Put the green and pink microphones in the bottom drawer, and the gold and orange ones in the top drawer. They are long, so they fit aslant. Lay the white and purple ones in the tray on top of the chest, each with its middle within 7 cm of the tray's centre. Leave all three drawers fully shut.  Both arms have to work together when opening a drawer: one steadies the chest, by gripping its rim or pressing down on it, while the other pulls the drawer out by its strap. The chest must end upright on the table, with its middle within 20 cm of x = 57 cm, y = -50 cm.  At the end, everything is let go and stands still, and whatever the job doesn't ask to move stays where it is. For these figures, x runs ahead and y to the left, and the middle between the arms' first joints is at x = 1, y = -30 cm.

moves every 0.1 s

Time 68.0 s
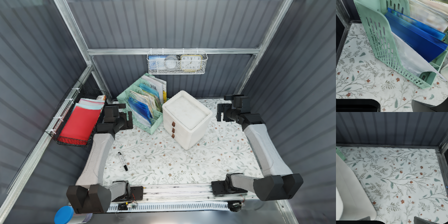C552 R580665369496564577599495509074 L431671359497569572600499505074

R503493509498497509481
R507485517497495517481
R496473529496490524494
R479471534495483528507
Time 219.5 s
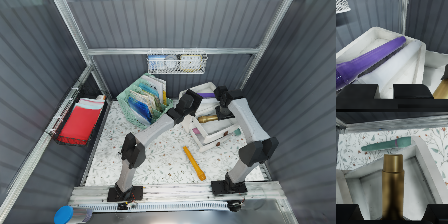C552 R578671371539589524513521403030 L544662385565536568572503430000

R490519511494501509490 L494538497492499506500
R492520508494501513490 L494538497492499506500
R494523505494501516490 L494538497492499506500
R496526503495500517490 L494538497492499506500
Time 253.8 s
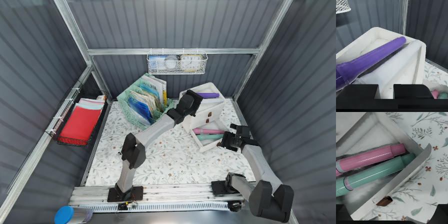C552 R587710339492584554597518486046 L544662385564536568572503430000

R500508493521450484500 L495538497492499506500
R499509495521451484500 L495538497492499506500
R497519501519459486500 L495538497492499506500
R494529507516465488500 L495538497492499506500
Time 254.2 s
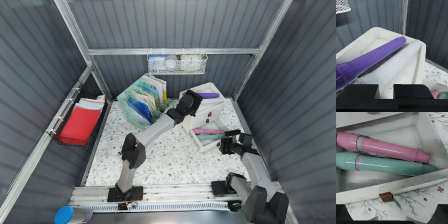C552 R587716338477573564595503531046 L544662385564536568572503430000

R489524514510477493500 L495538497492499506500
R485515519503487496500 L495538497492499506500
R484502525502494498500 L495538497492499506500
R485497526 L495538497492499506500
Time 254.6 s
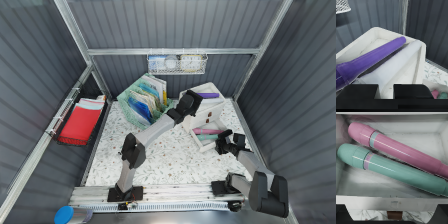C552 R581723343468572562588498548046 L544662385564536568572503430000

R487491537506503502500 L495538497492499506500
R486486549513504504500 L495538497492499506500
R483485555517505507500 L495538497492499506500
R480486554517504509500 L495538497492499506500
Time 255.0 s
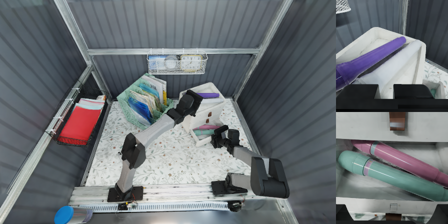C552 R576722358465560572588494547046 L544662385564536568572503430000

R478491551516504510500 L495538497492499506500
R477494548514503511500 L495538497492499506500
R479496540510503509500 L495538497492499506500
R482496534506503507500 L495538497492499506500
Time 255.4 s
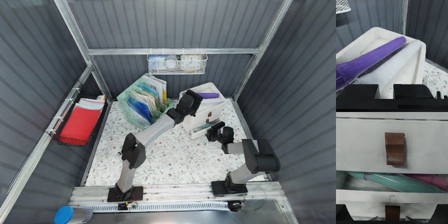C552 R569722372461544581589494546046 L544662385564536568572503430000

R487493530504503505500 L495538497492499506500
R490489529503503503500 L495538497492499506500
R491488527503503502500 L495538497492499506500
R491488527503503502500 L495538497492499506500
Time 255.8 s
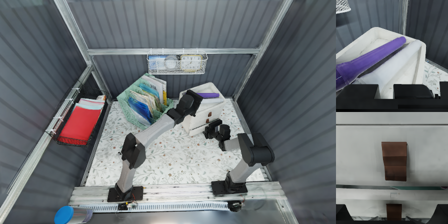C552 R566723378461542582589495545046 L544662385564536568572503430000

R494488522503502501500 L495538497492499506500
R496489517503502501500 L495538497492499506500
R498489513503502501500 L495538497492499506500
R498489512503502501500 L495538497492499506500
R498489512503502501500 L495538497492499506500
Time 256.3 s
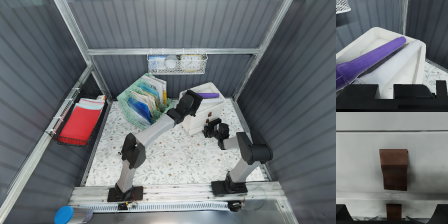C552 R565722379461542582589496545046 L544662385564536568572503430000

R498489512503502501500 L495538497492499506500
R498489511503501501500 L495538497492499506500
R499492508 L495538497492499506500
R500496504 L495538497492499506500
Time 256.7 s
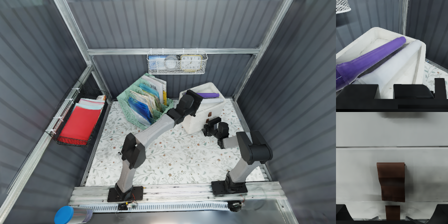C552 R565721381461541583590496544046 L544662385564536568572503430000

R500496504 L495538497492499506500
R500496503 L495538497492499506500
R500496503 L495538497492499506500
R505490492 L497521498494499504500
R511484481 L499504499497500503500
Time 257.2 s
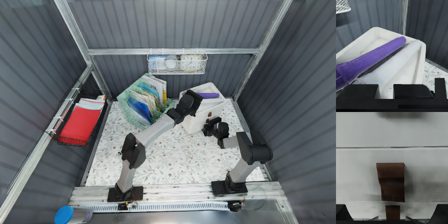C552 R565720381461540583590496544046 L544662385564537567572503430000

R519471469501501499514 L499480499499500501500
R524465459499502499514 L499461500501500498500
R526465455498501499506 L488448489504500496500
R525463456499501499500 L476441477505500495500
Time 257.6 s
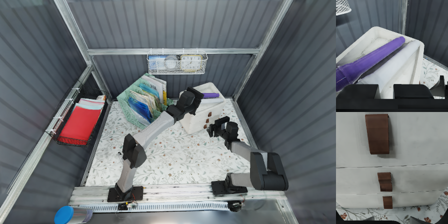C552 R573705371466542584592496539060 L542657383563542566571503430000

R523464457 L460447461504500496540
R521462460500499499500 L450447450505500495540
R513471477502498499500 L462457463506500495540
R505481492505497499500 L480470481505500495529
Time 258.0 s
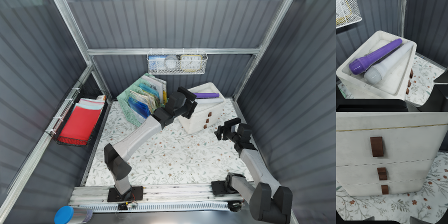C552 R580694361468543585593496537060 L530644370564538567571503430052

R499497496502497499500 L493488494503500497511
R499506493 L498502499500500499505
R499506493 L498500499
R500506493 L498495499
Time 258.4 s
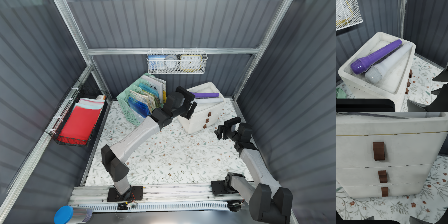C552 R579693361468542585592495538060 L529644369564538567571503430060

R500505494 L498495499
R500506495 L498495499
R499507496 L498493498
R499508496 L498492498
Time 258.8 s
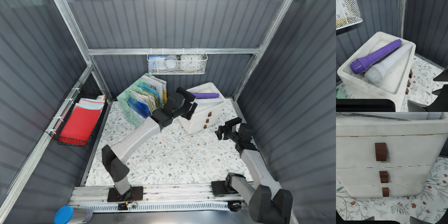C552 R579692361467542585592495539060 L529645369564538567571503430060

R499507496 L499493498
R500505498 L499494499
R500502499 L499497500
hold
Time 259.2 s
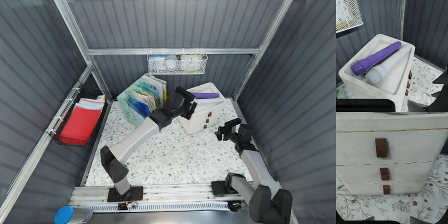C552 R579694360467543584592495539060 L529643369565536567571502430060

hold
hold
hold
hold
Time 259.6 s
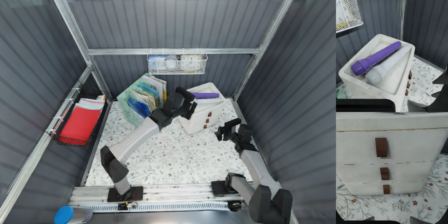C552 R579694360467543584592495539060 L529643369565536567571502430060

hold
hold
hold
hold
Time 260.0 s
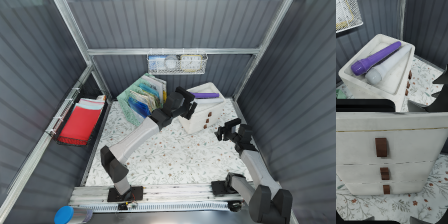C552 R579694360467543584592495539060 L529643369565536567571502430060

hold
hold
hold
hold
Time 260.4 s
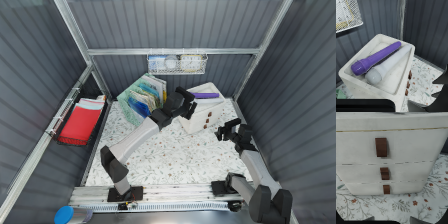C552 R579694360467543584592495539060 L529643369565536567571502430060

done
